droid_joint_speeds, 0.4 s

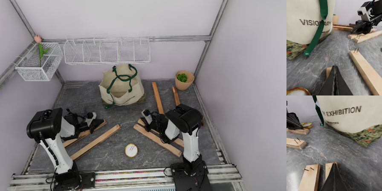R joints 30 113 20 72 -15 -6, 322 -76 41, 67 66 -34, 70 -71 0, 0. L joints 9 115 31 41 70 41, 331 198 39, 39 -89 -24, -91 -41 1, 1. Camera -135 -24 855, 63 -7 -77, -10 -99 2

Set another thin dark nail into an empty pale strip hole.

[0.00, 0.00, 0.00, 0.00, 0.00, 0.00, 1.00, -0.02, -0.08, 0.02, -0.17, -0.08, 0.06, 1.00]
